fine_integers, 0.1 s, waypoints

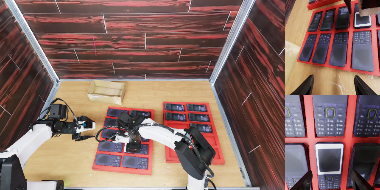R 223 -22 72, 6 16 -99, 100 -7 5, 64. L 283 186 126, 28 -70 -66, -94 -6 -33, 65. Camera -109 -79 879, 63 1 -77, 0 -100 -1
22252,-2166,7177,-22277,-20939,-2392,6367,28261,18592,12597,17780,-19157,11085,6508

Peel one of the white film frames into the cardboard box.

21621,-4015,7320,-26026,-15433,-1970,6325,28223,18543,12643,17842,-19113,11158,6400
